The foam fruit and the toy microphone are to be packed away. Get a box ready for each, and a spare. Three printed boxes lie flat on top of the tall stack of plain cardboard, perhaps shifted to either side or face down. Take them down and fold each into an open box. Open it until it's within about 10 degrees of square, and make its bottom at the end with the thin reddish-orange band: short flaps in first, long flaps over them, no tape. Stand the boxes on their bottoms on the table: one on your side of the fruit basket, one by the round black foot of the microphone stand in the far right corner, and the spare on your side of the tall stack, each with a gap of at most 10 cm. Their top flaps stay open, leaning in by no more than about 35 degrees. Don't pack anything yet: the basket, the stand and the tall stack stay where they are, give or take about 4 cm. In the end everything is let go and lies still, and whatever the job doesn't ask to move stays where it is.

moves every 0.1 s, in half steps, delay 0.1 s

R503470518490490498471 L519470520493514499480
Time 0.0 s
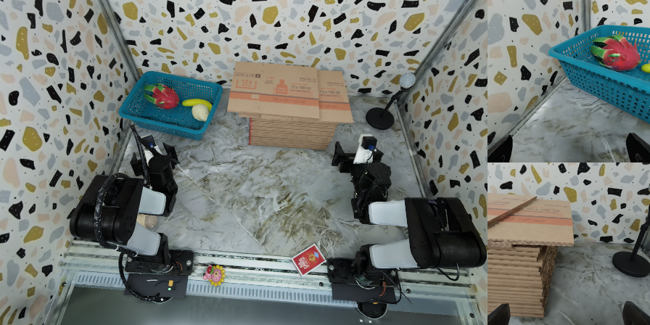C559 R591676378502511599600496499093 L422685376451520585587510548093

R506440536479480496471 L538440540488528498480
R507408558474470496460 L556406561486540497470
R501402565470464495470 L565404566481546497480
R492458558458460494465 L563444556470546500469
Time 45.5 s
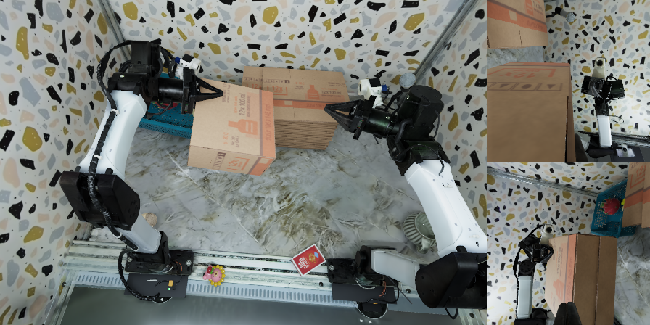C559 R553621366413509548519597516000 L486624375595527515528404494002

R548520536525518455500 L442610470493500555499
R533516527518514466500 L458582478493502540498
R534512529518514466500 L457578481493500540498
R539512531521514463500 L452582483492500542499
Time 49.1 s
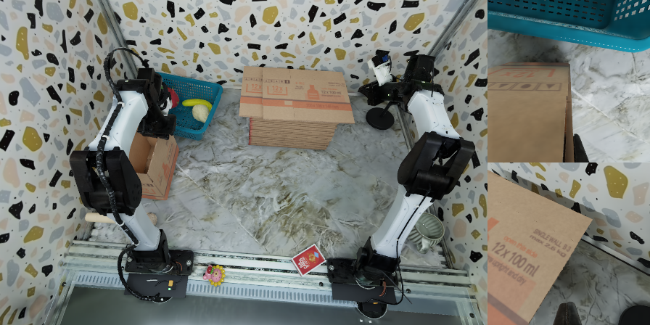C559 R602662425459559570586501551000 L439674379503598518600498491002

R488504512 L493530483491498504498
R489506509 L493526483493498503498
R493508503 L493524483491498504498
R498504501 L492524482490498502498
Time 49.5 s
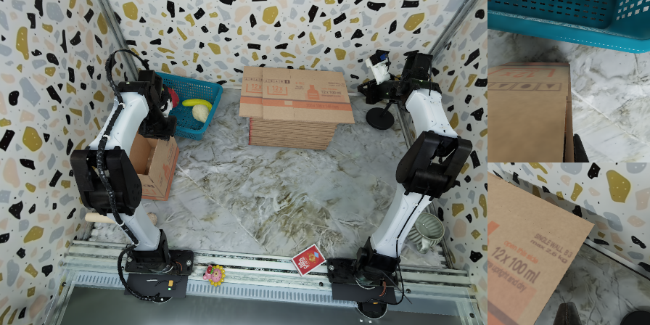C559 R601662426458558569586500552000 L439676379503598518600499491002

L492520482490498502498
L492520482490498502498
R501504497 L493520483490498502498
R501504497 L495514487493500503498
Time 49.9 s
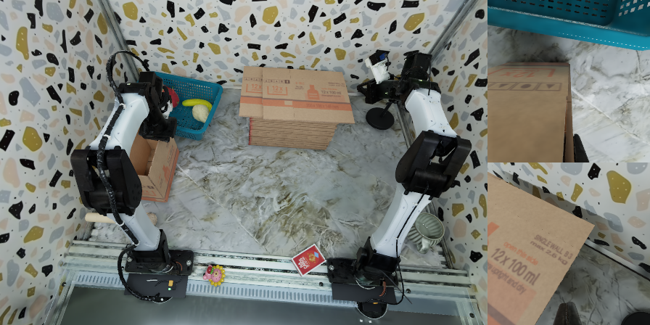C559 R601662427458558569586500552000 L438677379503599517600499491002

R501504497 L496510491
L497506493
L500504494
L501502497
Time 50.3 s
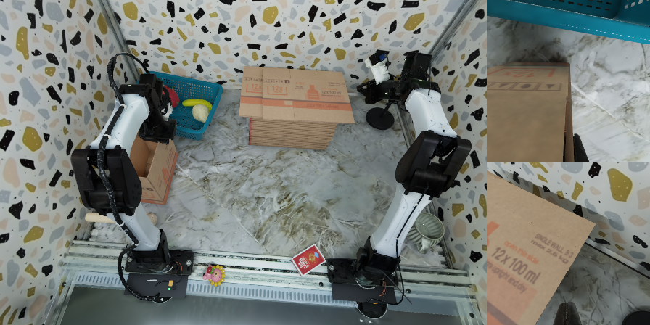C559 R601662426458559569586501552000 L438678377501599515600500491002

hold
hold
hold
hold
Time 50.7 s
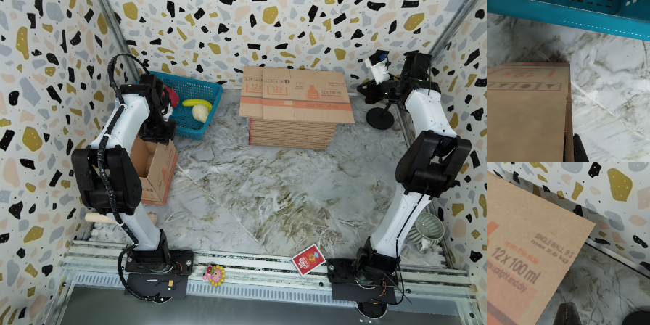C559 R601662426458559569586501552000 L438678377501599514600500491002

hold
R500504500500498500500 L501500502502500499528
R497506499500496500500 L500500500502500499528
R496508500500494500500 L501472491510500498520
R496506500500492500500 L499446483519500499500
R493504499500490500500 L499416477532500498500
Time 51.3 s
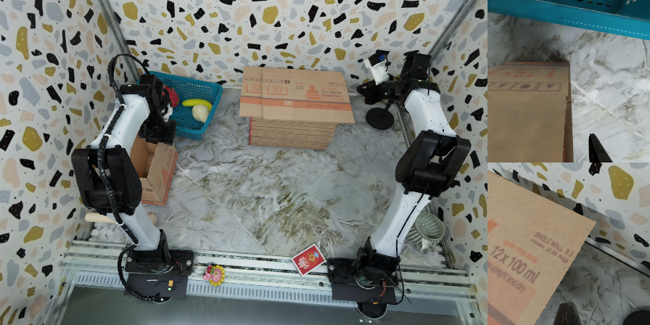C559 R601663426458559568586502552000 L438678376501599514600500491029

R491500499503488501500 L499394477542500496500
R489494500503490501500 L499416483533500497500
R489490500504490500500 L502424490534500494500
R491490499504490500500 L502426495535500496500
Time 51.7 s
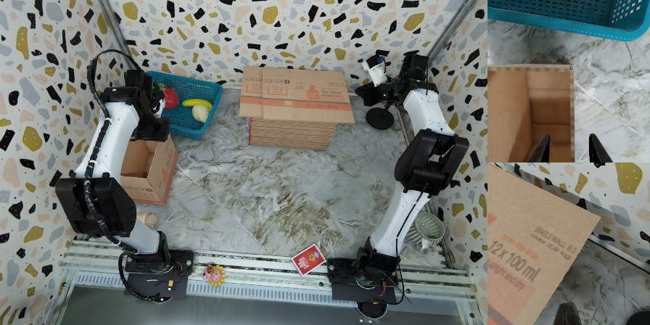C559 R600665426456561566584502554000 L437664373501595530600502491029

R491490499505490502500 L503432497534500494500
R489494500505488502500 L528428516538506493500
R489494500503488503500 L554438536537514491500
R492494501503490501500 L551456539530514490500
